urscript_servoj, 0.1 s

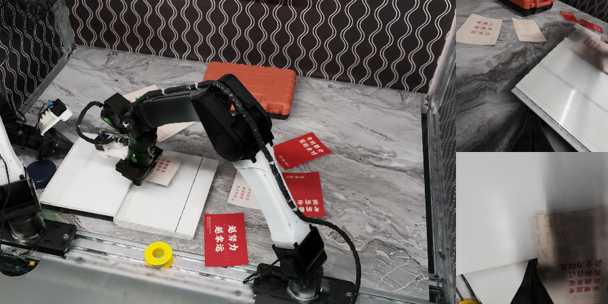R joints 66 123 92 -46 -3 -12, 181 118 46, 5 23 -97, 98 -20 0, 0. L joints 37 108 44 -35 55 88, 269 333 24, 41 -72 -56, -78 -60 20, 0. Camera -569 -286 938, 70 17 -70, 23 -97 0
servoj([1.1551, 2.1445, 1.6066, -0.8044, -0.0449, -0.2085]) # right
rq_move(255) # right
servoj([0.6395, 1.8917, 0.7653, -0.6191, 0.9613, 1.5417]) # left
rq_move(255) # left

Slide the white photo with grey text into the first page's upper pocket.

servoj([1.1470, 2.1532, 1.6288, -0.8194, -0.0486, -0.2141]) # right
